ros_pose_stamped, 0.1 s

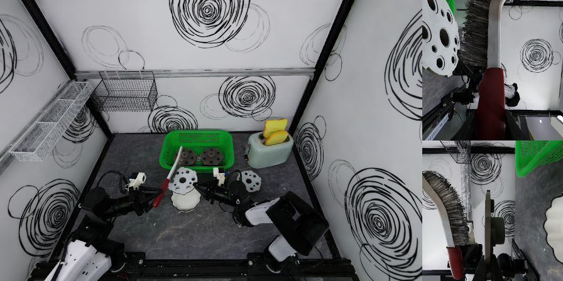R 240 1 183, 35 93 1, -1 2 -100, 6. L 161 119 263, 33 -94 -1, 2 0 100, 31. Camera -148 -69 882, 67 1 -74, 0 -100 -1
right_pose: {position: {x: 0.2405, y: 0.0013, z: 0.1831}, orientation: {x: -0.690, y: 0.132, z: -0.123, w: 0.701}}
right_gripper: {position: 0.0058}
left_pose: {position: {x: 0.1612, y: 0.1191, z: 0.2634}, orientation: {x: 0.699, y: 0.125, z: 0.114, w: 0.694}}
left_gripper: {position: 0.0312}

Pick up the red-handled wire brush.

right_pose: {position: {x: 0.2406, y: 0.0014, z: 0.1831}, orientation: {x: -0.690, y: 0.132, z: -0.124, w: 0.701}}
right_gripper: {position: 0.0000}
left_pose: {position: {x: 0.1649, y: 0.1257, z: 0.2127}, orientation: {x: 0.712, y: 0.177, z: 0.075, w: 0.675}}
left_gripper: {position: 0.0000}
